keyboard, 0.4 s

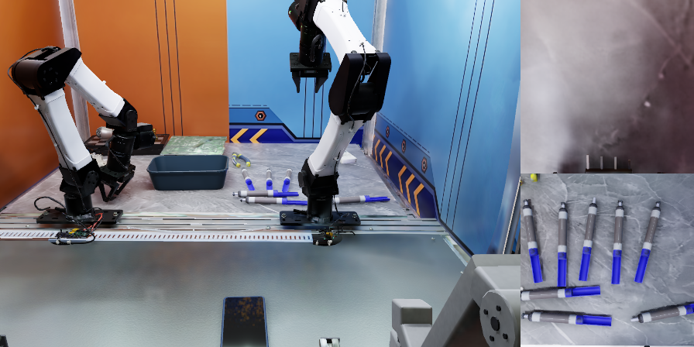R 126 167 1132, 1 85 52, 100 0 -1, 43. L -429 472 1130, -31 95 7, 24 1 97, 49. Camera 491, 0 34 94, 100 0 0

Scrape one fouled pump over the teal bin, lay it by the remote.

R> x1 L> f6
